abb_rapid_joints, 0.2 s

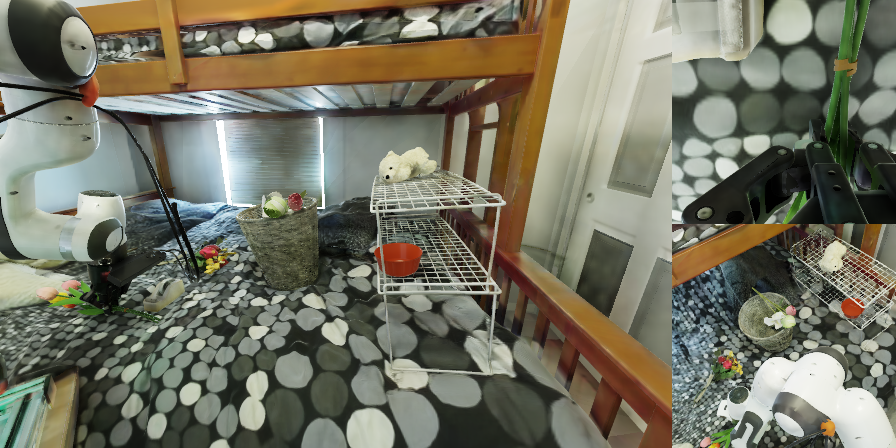R joints 42 35 24 -132 -5 173 -65, 171 519 32, -13 22 -97, -77 -64 -4, 15. Camera 241 -387 476, 61 73 -30, 76 -64 -1
MoveAbsJ [42.1,34.8,23.6,-132.4,-4.8,173.1,-65.0], vmax, fine, tool0;
g_MoveTo 14.6;

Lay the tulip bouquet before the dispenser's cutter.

MoveAbsJ [43.7,34.7,21.8,-133.1,-5.3,174.5,-64.1], vmax, fine, tool0;
g_MoveTo 0.1;
